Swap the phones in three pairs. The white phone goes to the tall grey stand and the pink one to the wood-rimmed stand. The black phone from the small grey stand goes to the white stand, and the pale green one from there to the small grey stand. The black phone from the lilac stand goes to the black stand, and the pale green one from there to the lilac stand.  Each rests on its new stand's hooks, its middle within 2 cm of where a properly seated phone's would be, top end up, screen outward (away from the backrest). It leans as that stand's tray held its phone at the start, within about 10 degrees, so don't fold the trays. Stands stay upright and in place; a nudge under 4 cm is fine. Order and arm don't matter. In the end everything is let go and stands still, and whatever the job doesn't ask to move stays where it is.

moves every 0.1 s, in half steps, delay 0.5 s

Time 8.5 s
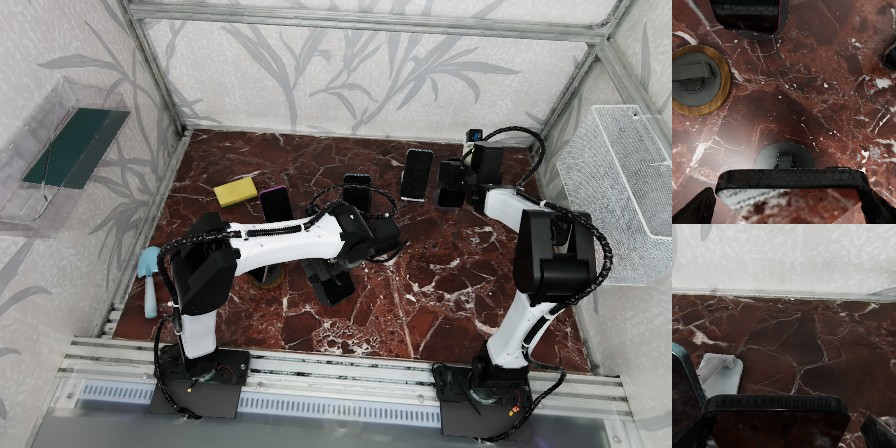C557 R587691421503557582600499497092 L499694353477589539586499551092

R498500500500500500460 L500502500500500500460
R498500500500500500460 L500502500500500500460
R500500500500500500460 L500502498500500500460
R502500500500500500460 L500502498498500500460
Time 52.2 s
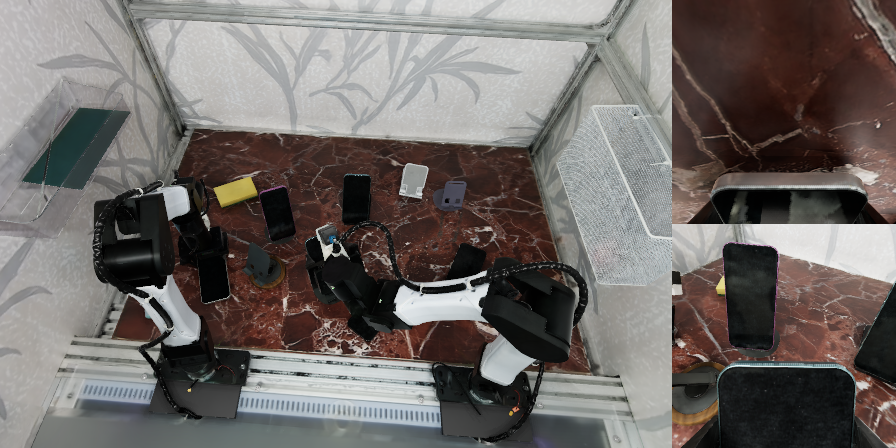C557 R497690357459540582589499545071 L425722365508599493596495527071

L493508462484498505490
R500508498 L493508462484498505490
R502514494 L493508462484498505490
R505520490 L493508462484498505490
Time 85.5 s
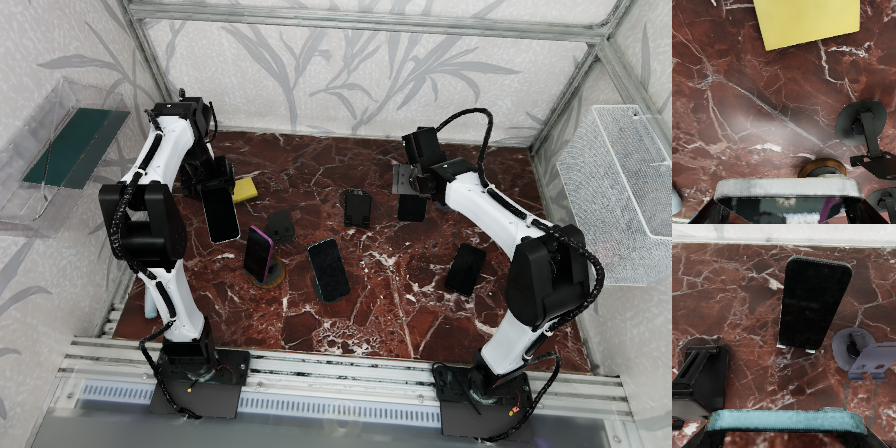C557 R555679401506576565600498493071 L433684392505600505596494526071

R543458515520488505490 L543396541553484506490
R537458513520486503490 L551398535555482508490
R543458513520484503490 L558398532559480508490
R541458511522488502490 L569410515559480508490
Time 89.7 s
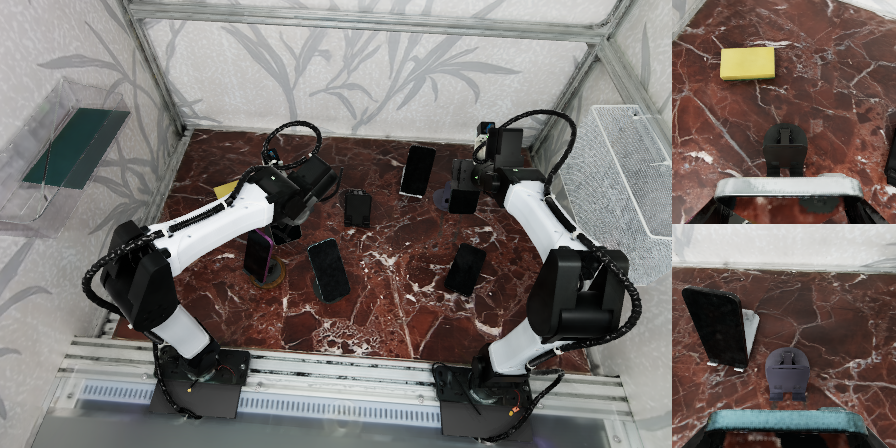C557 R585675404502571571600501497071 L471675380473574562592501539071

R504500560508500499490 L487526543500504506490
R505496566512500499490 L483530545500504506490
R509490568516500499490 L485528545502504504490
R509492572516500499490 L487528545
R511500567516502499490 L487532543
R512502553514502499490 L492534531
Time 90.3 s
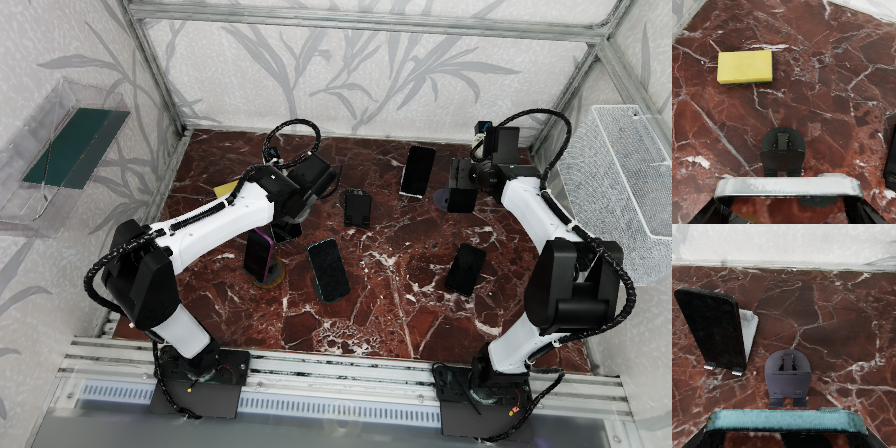C557 R585679408502572570600500497071 L471676383473573563592501538071

R511500543512502499490 L498536522
R512498529510502499490 L501534514498506498490
R509496519510502499490 L503530510498506498490
R509498513508500499490 L502526506496504496490
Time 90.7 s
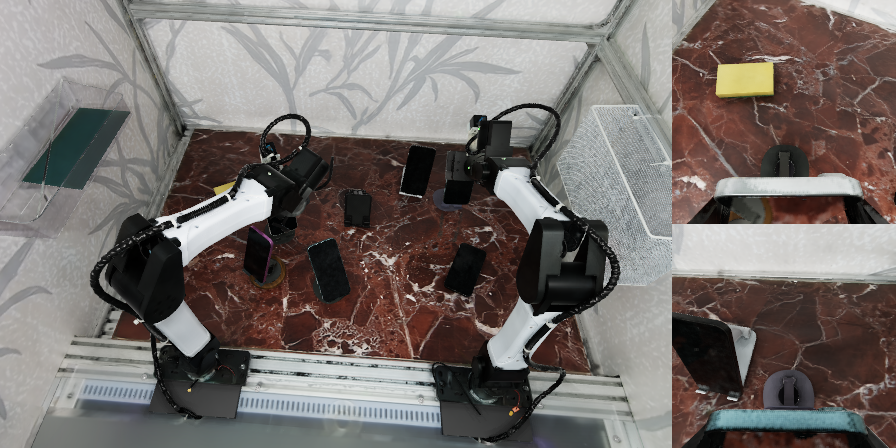C557 R585682418502570571600501497071 L468679390471571564592502539071

R509502509506500500490 L502522506496504496490
R508510503 L502522504
R508510499 L504518502498502496490
R508506495 L506512500502502496490
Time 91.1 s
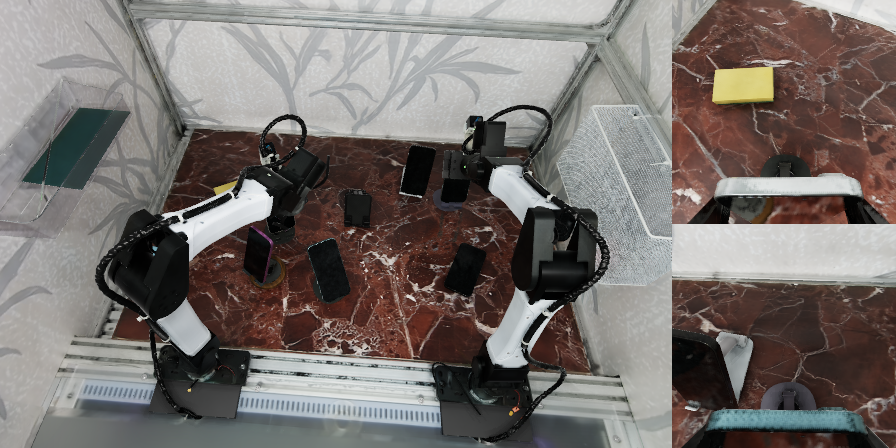C557 R586686421502570572600501497071 L467682392471570565592503538071

R508506495504500500490 L506506500
R508506495 L504506500
R508504495
R508498497
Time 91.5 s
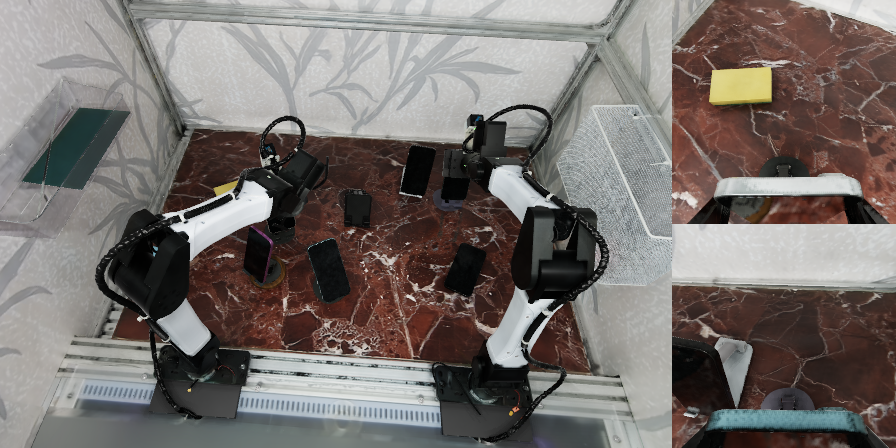C557 R586685422502568573600501497071 L467683392472570566593502538071

R506496498
R506496498
R504496498
R502490498
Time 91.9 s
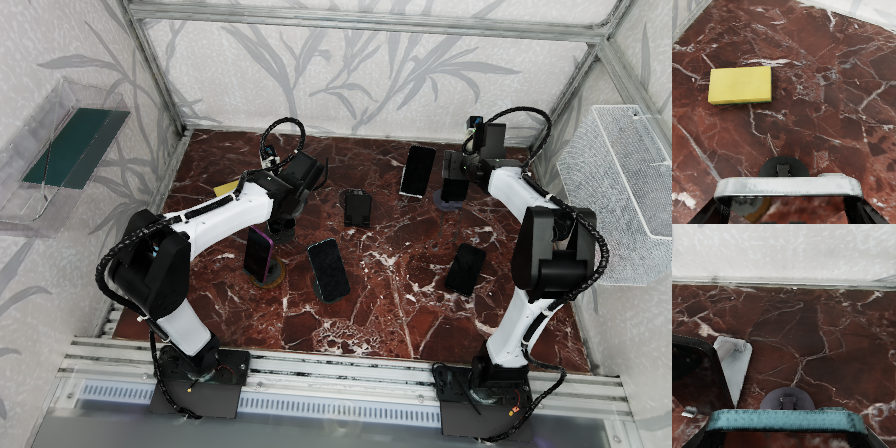C557 R586687422502568573600501496071 L467683393472570566593502538071

R500486500 L504498500
R500486500 L504498498
R500488500 L504498498
R500488498
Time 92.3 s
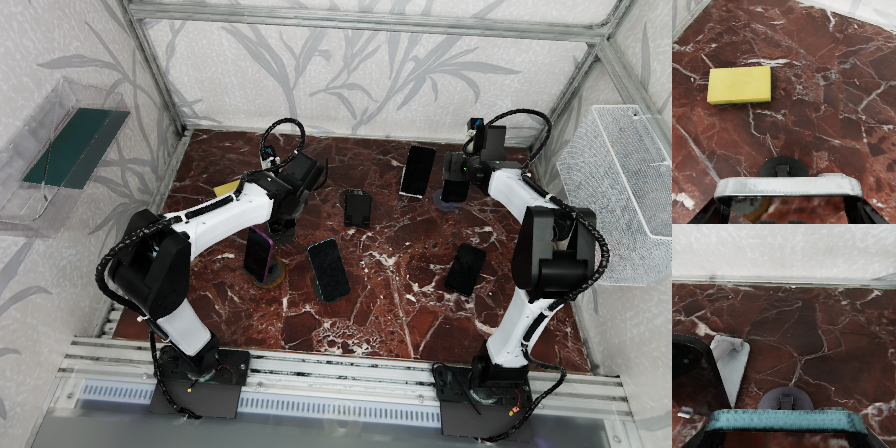C557 R587688422503568573600501496071 L467684393472570566593501538071

R500492500
R500496500
hold
hold
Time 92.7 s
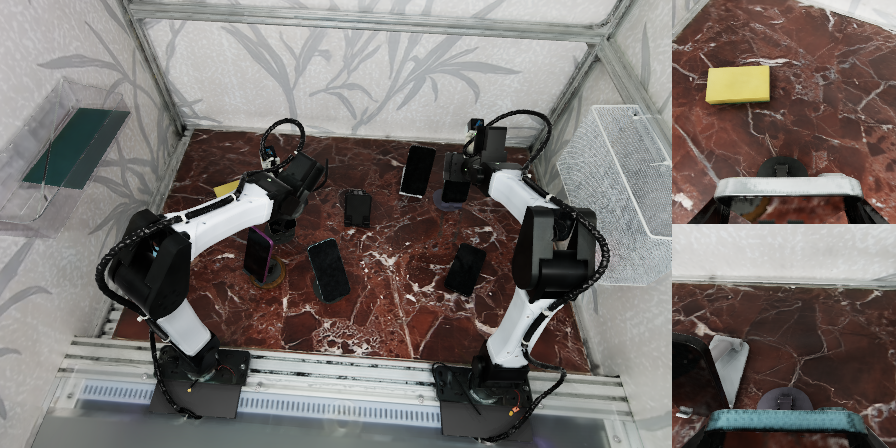C557 R587687422502567574600501497071 L467684393473570566593501538071

hold
hold
hold
R500510500 L498504502500498498490
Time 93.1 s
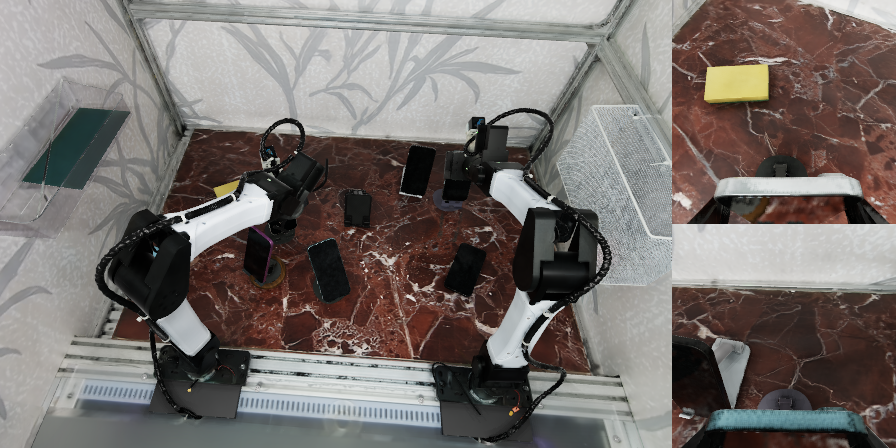C557 R587686422502567575600501497071 L467684393473570566593500537071

R500516500 L498506504502498496490
R500520496502502500490 L500516500500498498490
R499524490 L502524498
R499526490 L502526498496500498490
R502518494500500500490 L502528500494500498490
R502502502502500500521 L504522502494500498514
R500496504502500500521 L504520502496500498511
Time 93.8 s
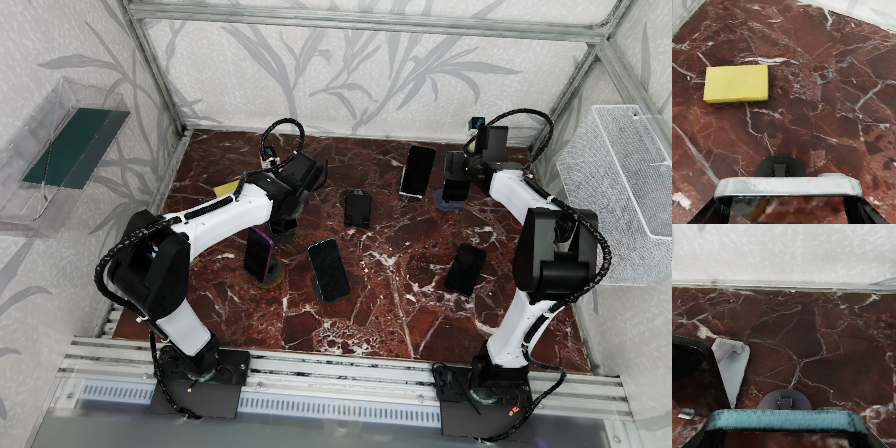C557 R587687422502566575600501497071 L467684392473570566593500537071

R500498502502502500519 L502518504496498500510
L502518502
R500508496 L500520500
R500512494 L500520500
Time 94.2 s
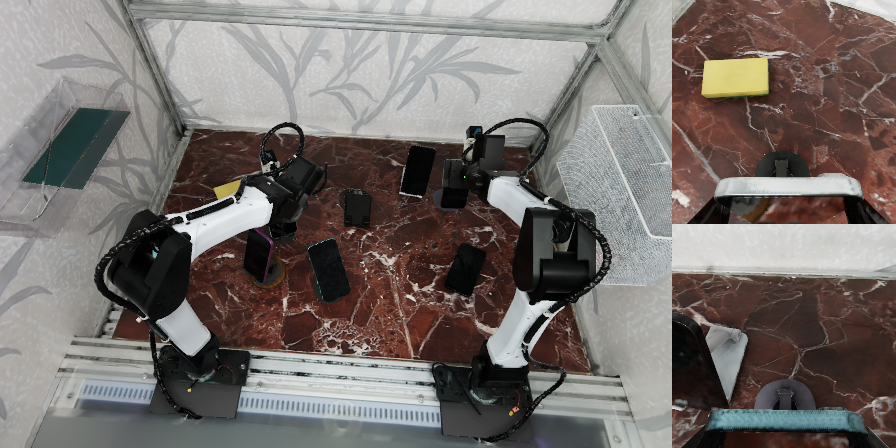C557 R587691420502568574600501497071 L467687392474571565593500537071

R500516476490500499500 L497506492492500505500
R499518456484500499500 L495488484488500507500
R497510434480500499500 L498458478490502505500
R496502418476502502500 L506432476492504503500
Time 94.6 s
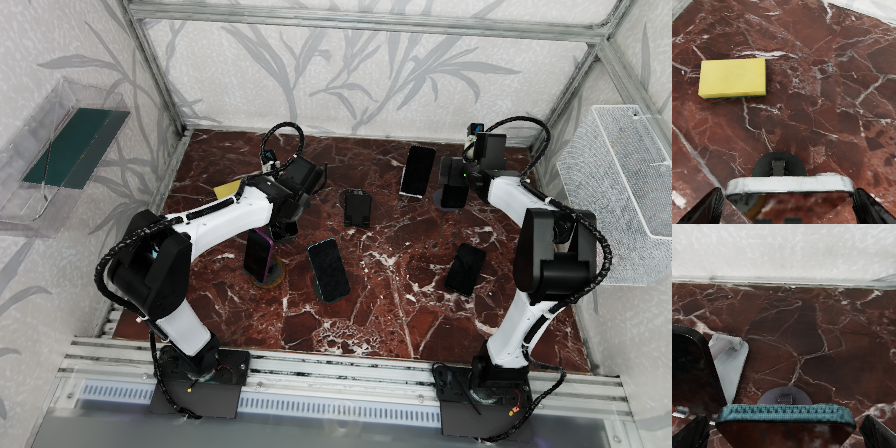C557 R587689421502565576600501497090 L468686392475571566593499537082

R501496422470510504500 L485424483494512498500
R507498429464518507500 L463420487494520494500
R506514449466516506500 L465438488494518494500
R509524451463518509500 L450446498498512498500
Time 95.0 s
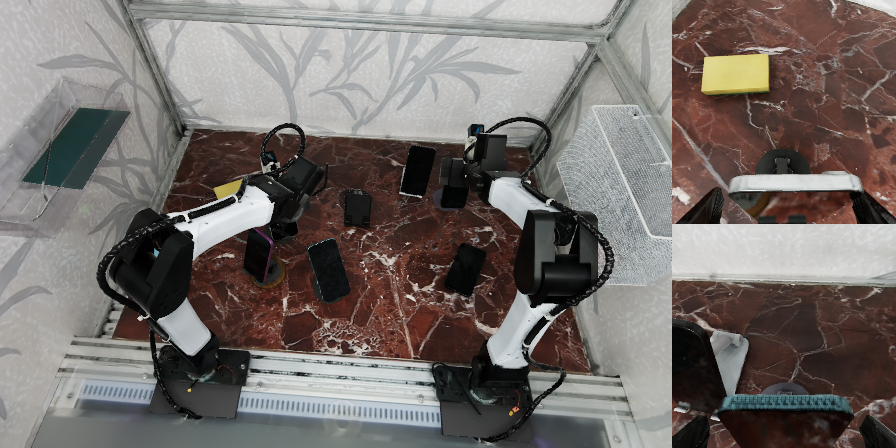C557 R587689417502567574600501497090 L467686391473573563593502538082

R510534447459518511500 L448458504498510500500
R507532453465514508500 L458470503498510502500
R508538449463514511500 L460470503502506500500
R512550443457516511500 L470472502504506500500
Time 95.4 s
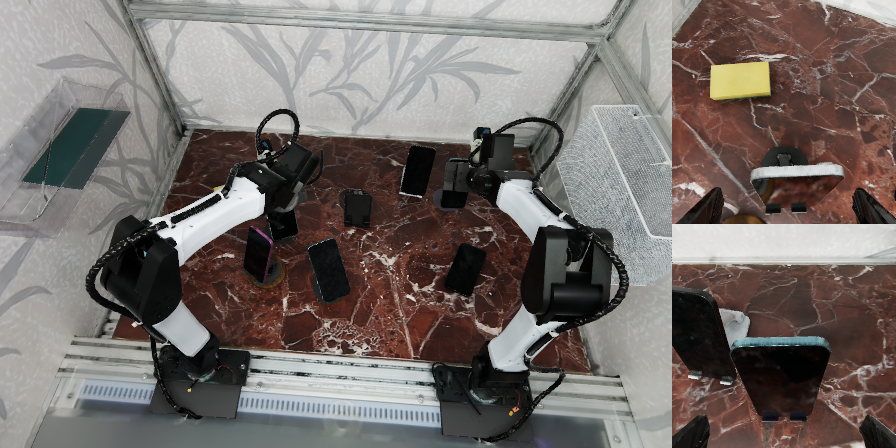C557 R587685409503572569600502493090 L465677390477574563594499535082

R516554437453518513500 L482480501502506500500
R517558433451520513500 L488484501
R517568423445520514500 L500488498502506500500
R514572413439522516500 L502488498502506500500
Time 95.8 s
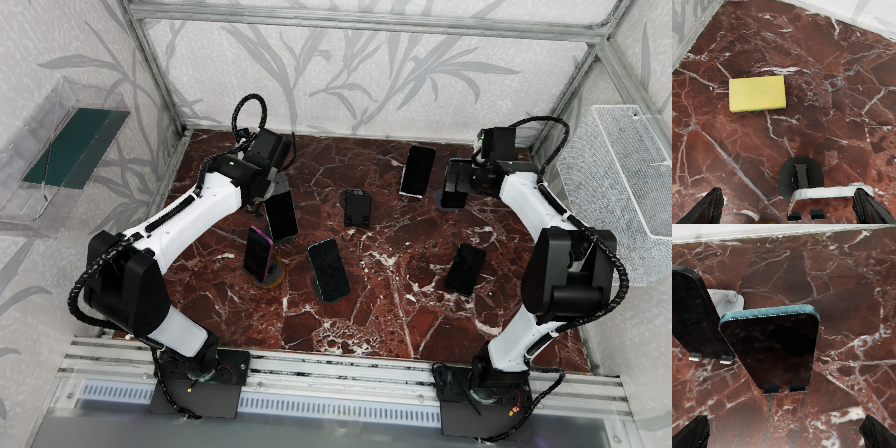C557 R588686404504581558599505486090 L455671392478574564594498534082

R512570409437522516500 L502488498502506500500
R510566407437522516500 L502488498
R503552424449518514500 L500488498
R501546426451516513500 L500490498
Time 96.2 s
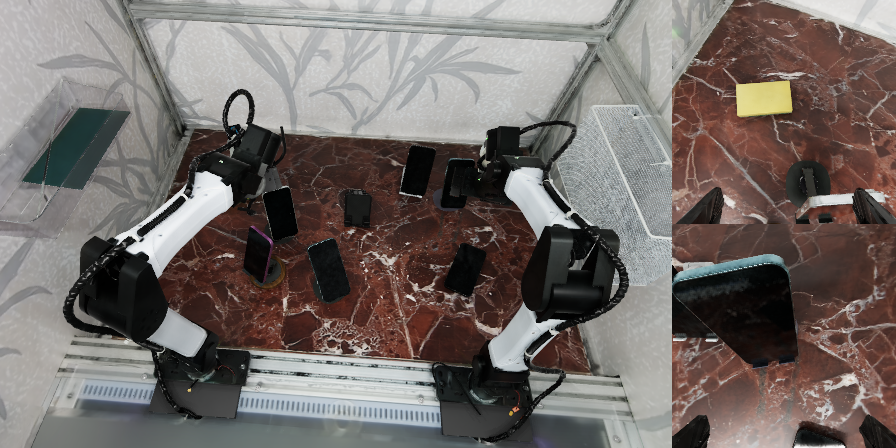C557 R591689397505589545597506477090 L453670392479574564594498534082

R499542430453516513500 L500496500
R501540434453516513500
R500536442459512511500
R498532444461510511500
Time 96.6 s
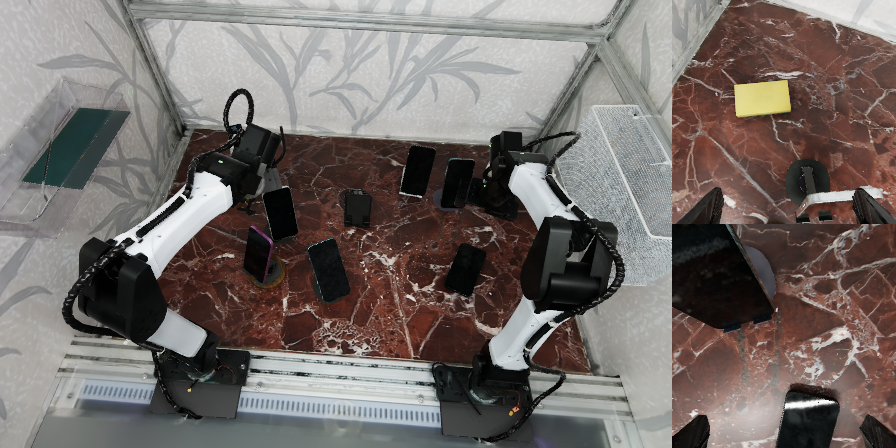C557 R594695389503596527594506467090 L454670392480574564595498532082

R496530446465508508500
R497528450465510508500
R497530450465510508500
R497528452467508508500
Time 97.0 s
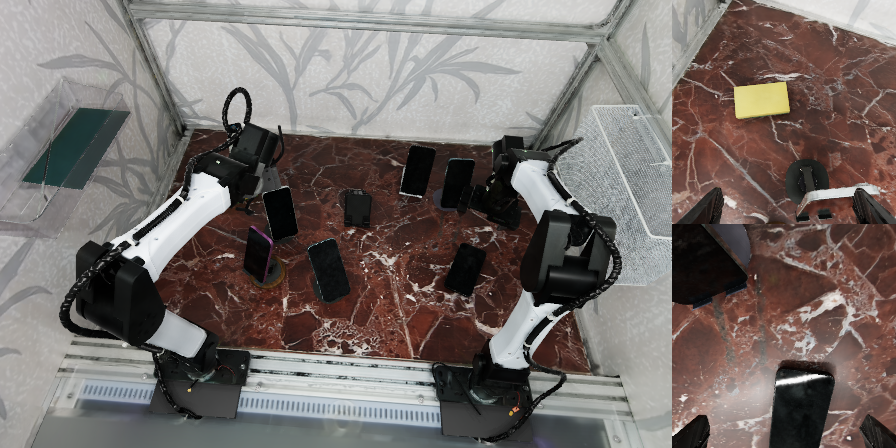C557 R595698383500599513592505460090 L454669392481574565595498531082

R497526452467508508500
R497524450467508508500
R495524454468508508500
R495522458470506508500
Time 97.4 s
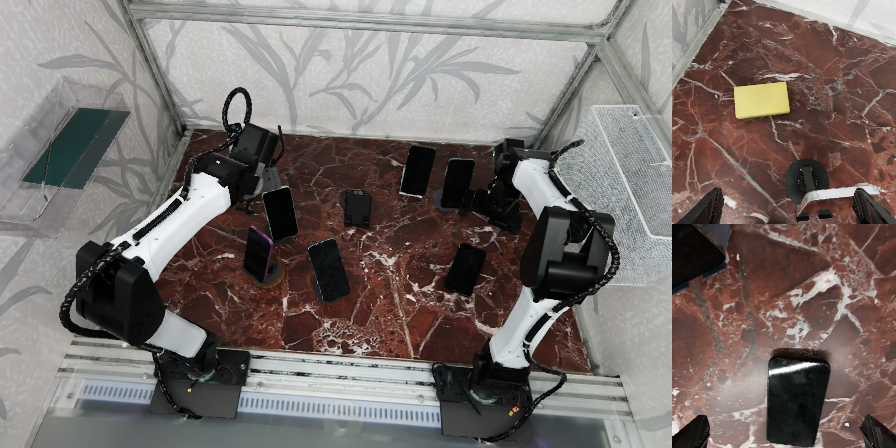C557 R596700380499600505590504456090 L454669392481574565595498531082

R493520462472504508500
R494518466474504506500
R492516467476504506500
R494516466476502506500
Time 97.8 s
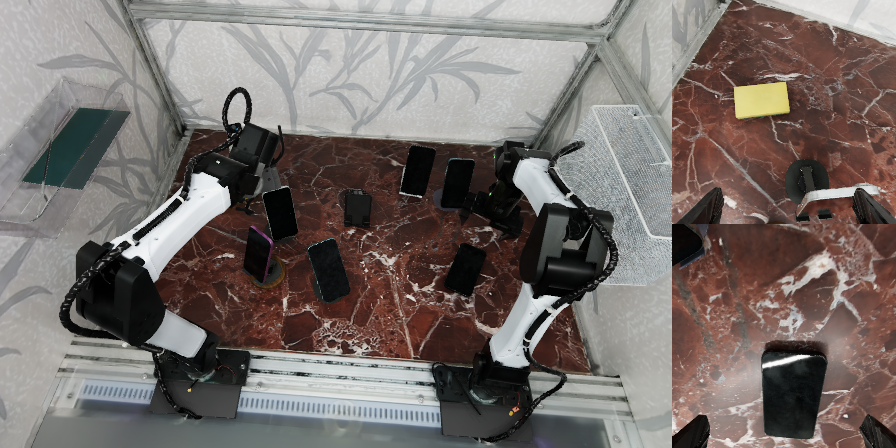C557 R596701378497600500589502454090 L454669392481574565595498531082

R494514468478502506500
R494508472484502503500
R497502480490502503500
R497498488
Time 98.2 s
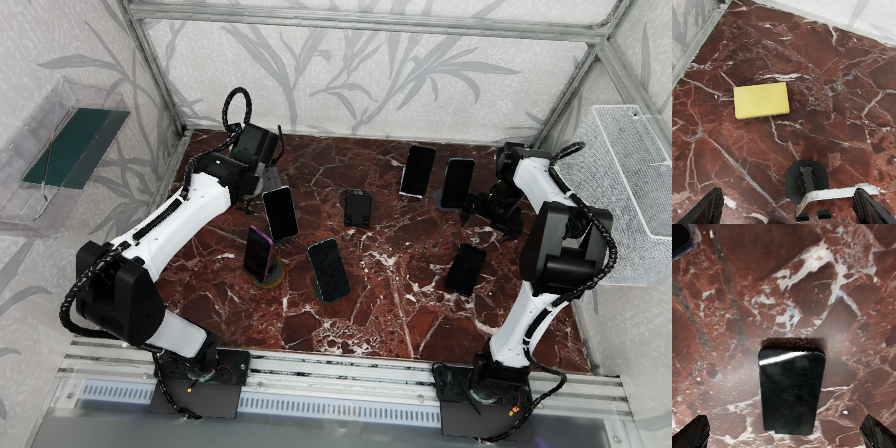C557 R596702377496600497588502453090 L454669392481574565595498531082

R499498492
hold
hold
hold
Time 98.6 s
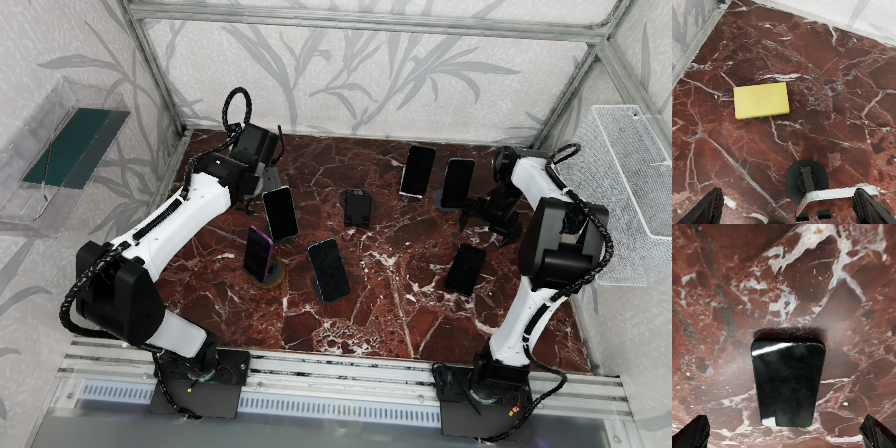C557 R596704374494599490588500452090 L454669392481574565595498531082

hold
R496522496492496505500
R491542493485496511500
R489562489477496516500
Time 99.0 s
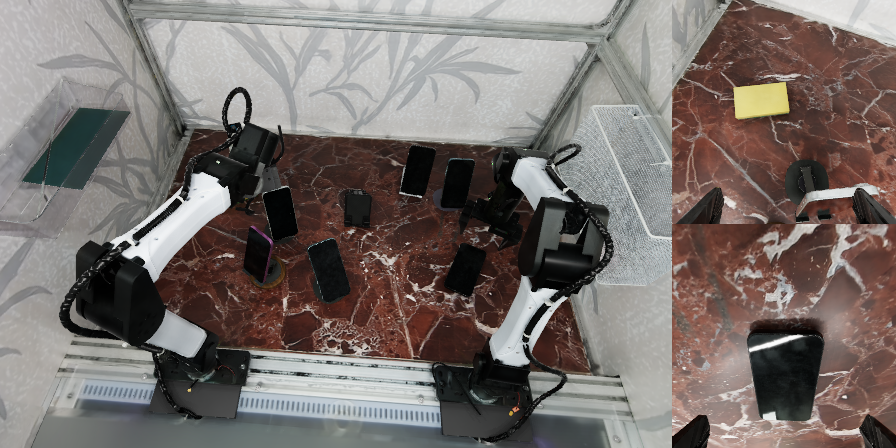C557 R596704373493599488587500452090 L454669392481574565595498531082

R491566489477496516500
R491554493481496513500
R494538496489496509500
R494530500494496506500
R496528498496496504500
R498528500498496504500
R498530498496496504500
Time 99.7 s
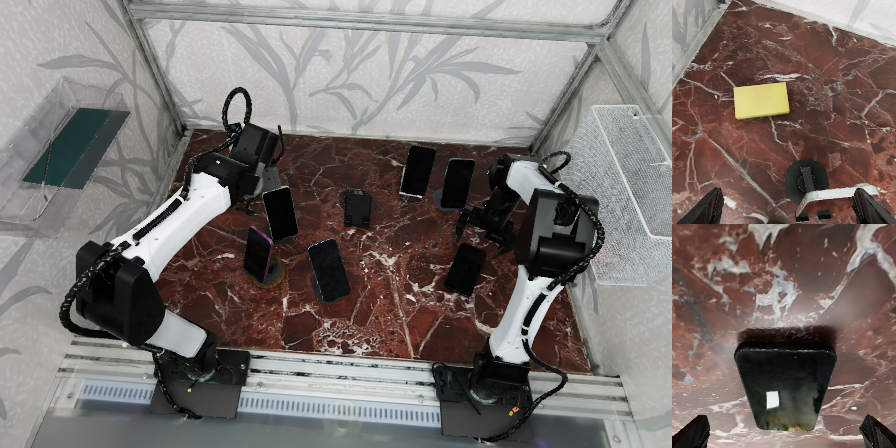C557 R595713371488597477587500451090 L454669392481574565595498531082

R498530496496496504500
R497530490494496502500
R497528486492498501500
R497524486492498501500
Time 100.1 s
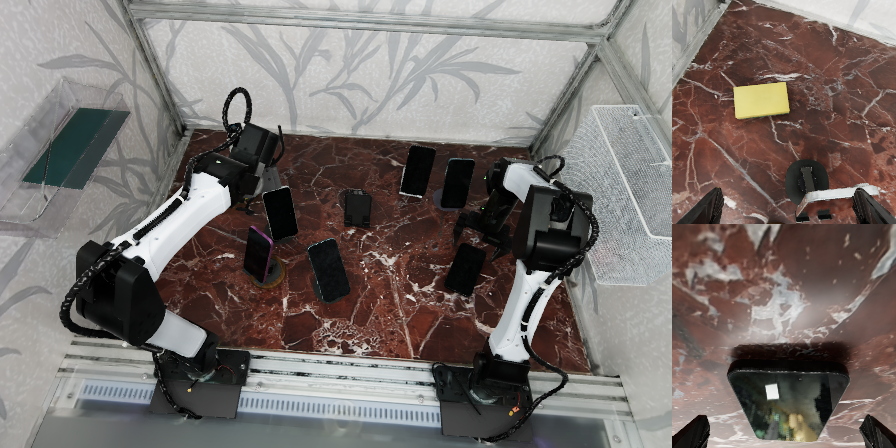C557 R594717371485595474587500451090 L454669392481574565595498531082

R497520486494498500500
R497518486494498500500
R497516488
R497514488
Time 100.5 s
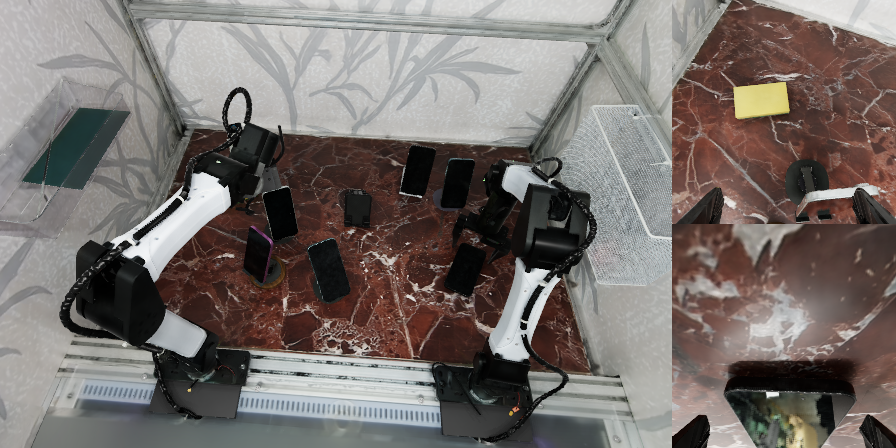C557 R594719371485595473587500451090 L454669392481574565595498531082

R497514488
R497514488
R500510494
R500504498
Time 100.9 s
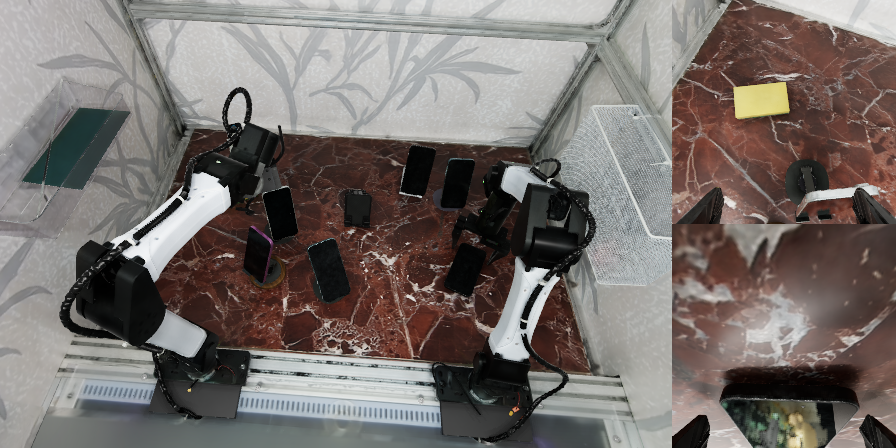C557 R594720371484595472587500451090 L454669392481574565595498531082

hold
hold
hold
R500498500500498500460
R500498500500498500460
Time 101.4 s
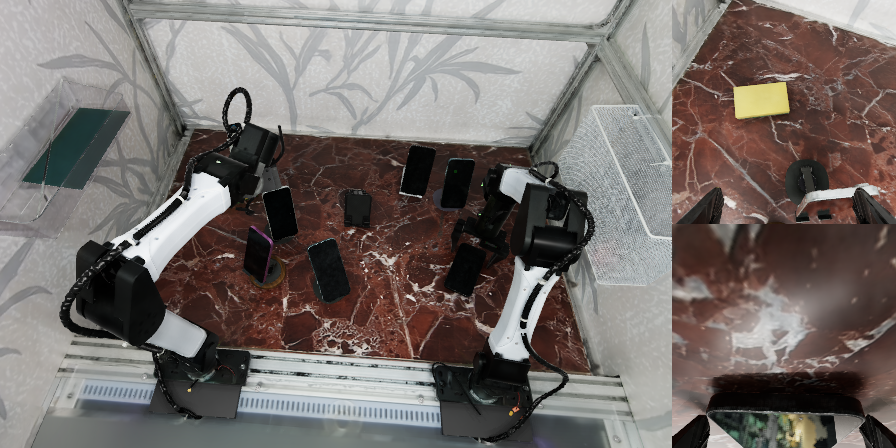C557 R594722370484594470587499451090 L454669392481574565595498531082

R500498500500500500460
R502498500500500500460
R500498500500500500460
R500498500500500500460
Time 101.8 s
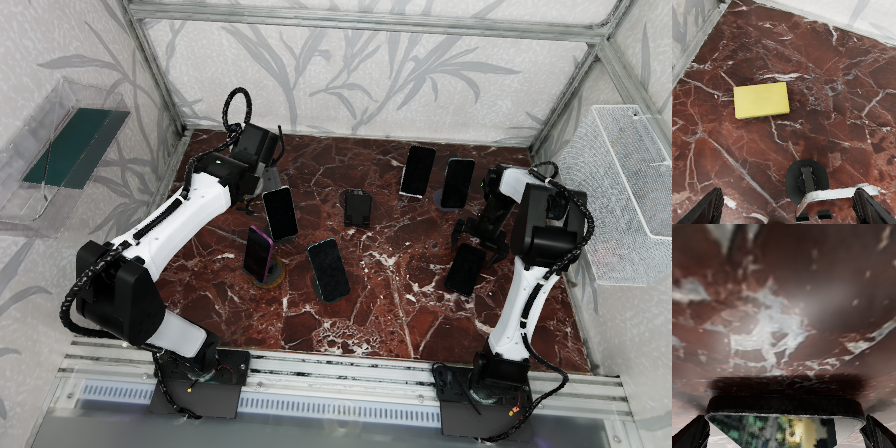C557 R594722369484594470587499451081 L454669392481574565595498531082

R500474498
R500448496
R500424496
R500402498
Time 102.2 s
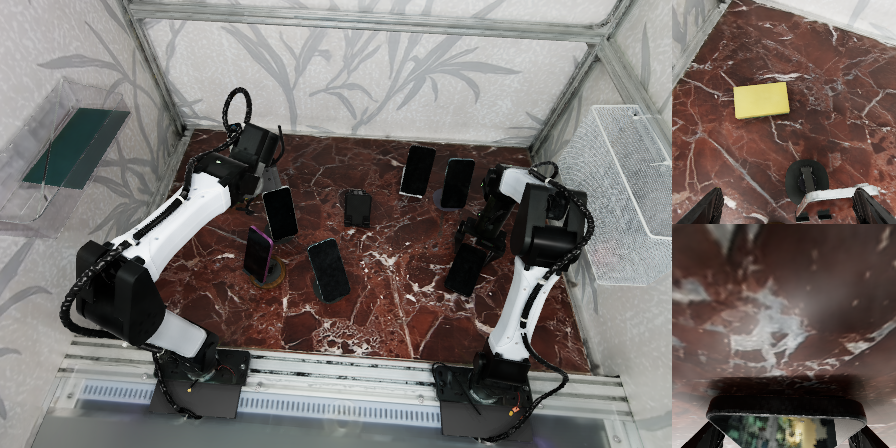C557 R594722370484594470587499451071 L454669392481574565595498531082

R479398512518496493490
R457402521531490488490
R435412523537488485490
R422426526537488489490
R434446525533494492490
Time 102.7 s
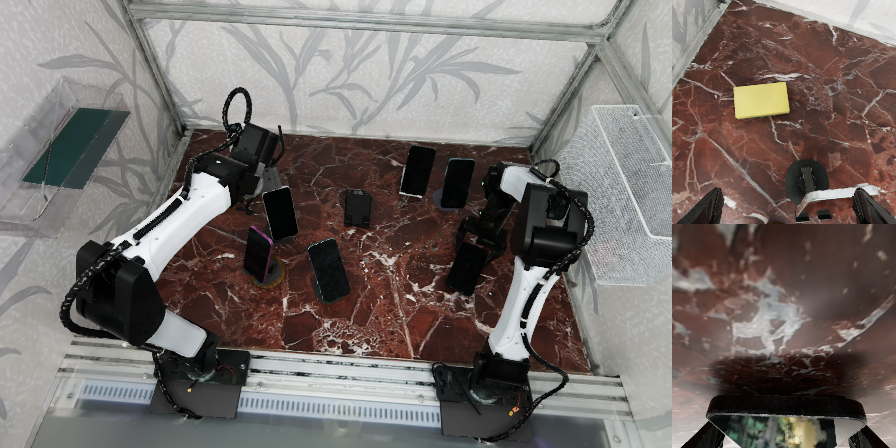C557 R594719370484594469587498451071 L454669392481574565595498531082

R436454529533496492490
R434456531536496493490
R434454533536496493490
R428452535538494495490
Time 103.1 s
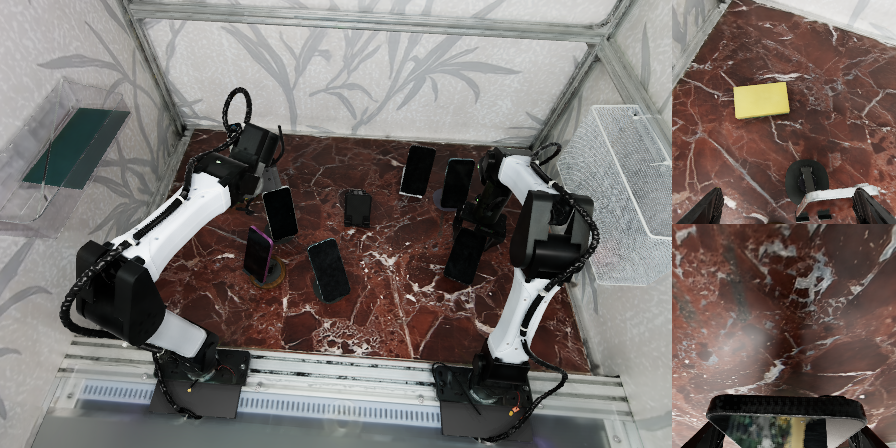C557 R586705373492598483591500460071 L454669392481574565595498531082

R426452537540494495490
R432456535538496495490
R428452537542496495490
R427448541546496497490
